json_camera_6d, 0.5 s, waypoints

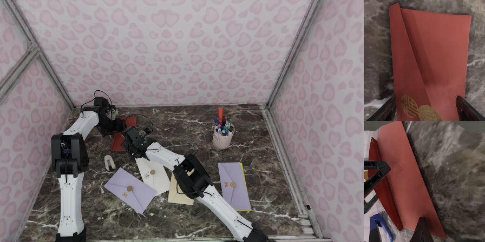R -272 129 1060, -52 8 85, 63 70 33, 0. L -330 54 1107, 26 36 90, 96 -19 -20, 79. Camera 917, 0 -63 -78
{"right": {"position": [-0.272, 0.129, 1.060], "rotation": [0.570, -0.708, 0.416, 0.632, 0.702, 0.328], "gripper": 0.000}, "left": {"position": [-0.330, 0.054, 1.107], "rotation": [-0.103, -0.914, 0.391, 0.960, -0.194, -0.201], "gripper": 0.079}}

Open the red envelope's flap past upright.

{"right": {"position": [-0.266, 0.138, 1.065], "rotation": [0.559, -0.713, 0.423, 0.657, 0.692, 0.298], "gripper": 0.000}, "left": {"position": [-0.360, 0.041, 1.091], "rotation": [-0.051, -0.922, 0.384, 0.996, -0.078, -0.054], "gripper": 0.070}}
